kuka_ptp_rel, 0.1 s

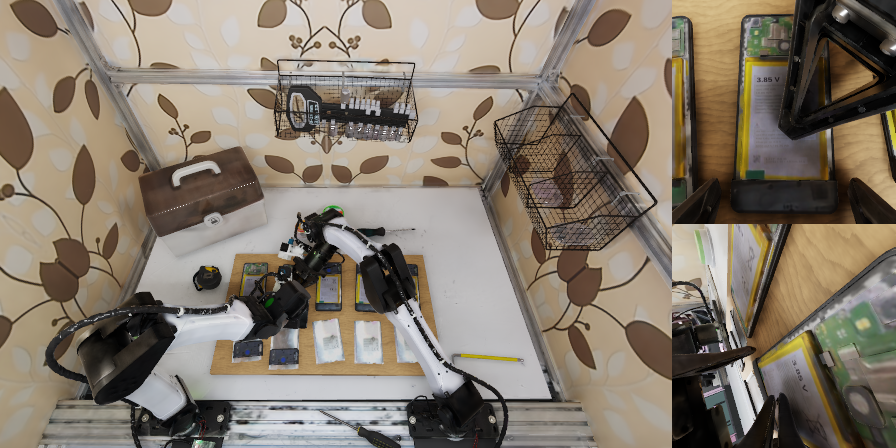R joints 35 157 137 -82 -55 -13, 312 82 33, -57 61 -56, 36 -42 -83, 2. L joints -49 91 41 -14 -24 -39, 260 96 31, 55 -4 -83, -9 -100 -1, 88. Camera -123 -33 894, 61 0 -79, 0 -100 1

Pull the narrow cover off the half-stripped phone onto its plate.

R: GRIP(2.4)
L: PTP_REL {A1 -0.03, A2 0.07, A3 0.07, A4 -0.04, A5 0.02, A6 -0.08}
L: GRIP(84.1)
